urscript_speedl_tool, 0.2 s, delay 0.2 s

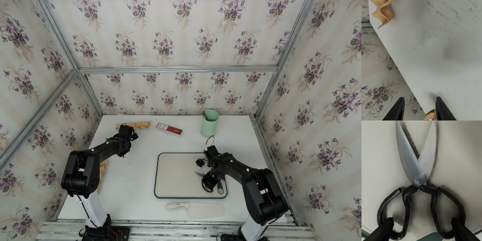R 148 888 371, -6 100 6, 70 0 71, 75. L -394 835 561, -54 72 44, 48 69 -53, 40. Camera 916, -1 74 67, 100 2 0

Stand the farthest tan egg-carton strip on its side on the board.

speedl(in_tool([0.000, 0.000, 0.000, 0.00, 0.00, 0.00]), a=5) # right
rq_move(47) # right
speedl(in_tool([0.109, -0.102, 0.122, -0.01, 0.85, 0.74]), a=5) # left
rq_move(111) # left
